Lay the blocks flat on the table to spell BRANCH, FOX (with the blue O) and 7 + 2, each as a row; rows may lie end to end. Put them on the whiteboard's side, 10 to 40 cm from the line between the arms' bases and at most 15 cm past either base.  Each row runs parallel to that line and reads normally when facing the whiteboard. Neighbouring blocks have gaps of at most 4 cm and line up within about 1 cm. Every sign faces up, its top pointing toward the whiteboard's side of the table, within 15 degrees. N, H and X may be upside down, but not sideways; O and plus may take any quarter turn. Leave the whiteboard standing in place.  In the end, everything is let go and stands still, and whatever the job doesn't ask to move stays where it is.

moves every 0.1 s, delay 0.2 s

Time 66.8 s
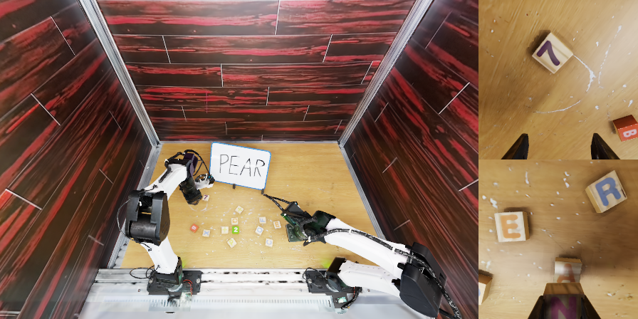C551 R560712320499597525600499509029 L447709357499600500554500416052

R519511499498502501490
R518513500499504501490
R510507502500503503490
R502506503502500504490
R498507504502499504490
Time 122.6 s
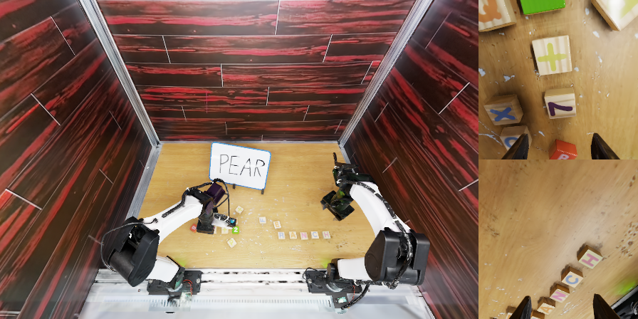C551 R595699335499600499554499416052 L465713328500600502482502402052

L477501496497520501500
L476503496497519501500
L481502496497515501500
L486503497497514500500
L488504497498513500500
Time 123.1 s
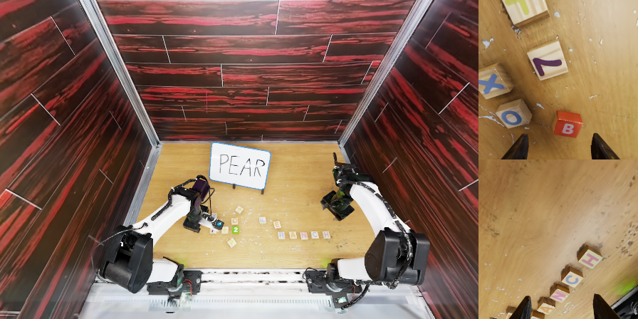C551 R595699335499600499554499416052 L456712329499600502465502406052

L488505496498511500500
L491504498498510500500
L492503500499510500500
L492504501499509500500
L491505500499509500500
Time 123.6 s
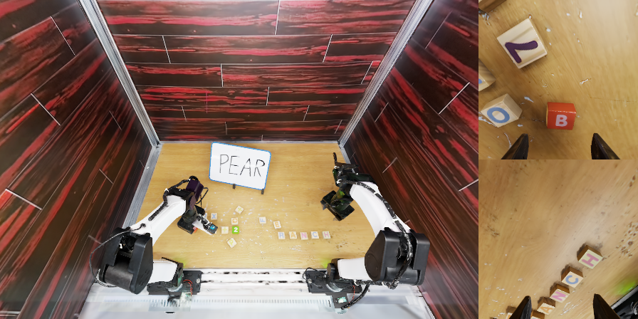C551 R595699335499600499554499416052 L452713328499600501454500411052

L493504499499507500500
L496503499499505500500
L499501499499503500500
hold
hold
